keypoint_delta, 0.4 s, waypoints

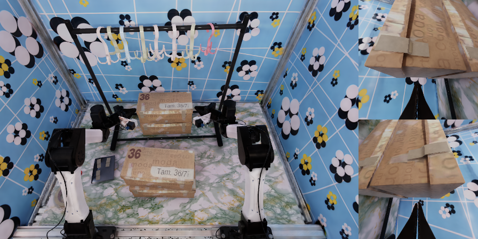R 89 726 676, -79 13 59, -1 -98 20, 0. L -243 727 664, 74 13 66, 1 98 -20, 0. Camera 879, -1 77 64, 100 1 0

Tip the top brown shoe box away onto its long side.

R523494355496515487497516493 L469496370511506485511506487
